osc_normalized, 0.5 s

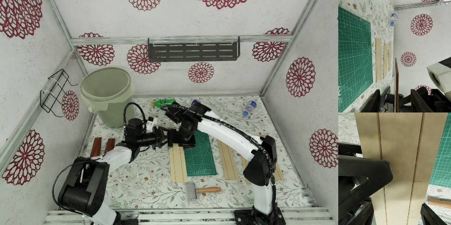R 273 19 187, 1 26 -96, 0 -96 -26, 67. L 336 42 181, 25 -93 -25, 0 -26 97, 42. Camera -104 68 878, 64 -3 -77, -7 -100 -2

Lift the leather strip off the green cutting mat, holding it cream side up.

[-0.003, 0.003, 0.002, -0.001, 0.006, -0.004, -0.30, 0.001, 0.004, 0.004, 0.000, 0.000, 0.000, 0.10]
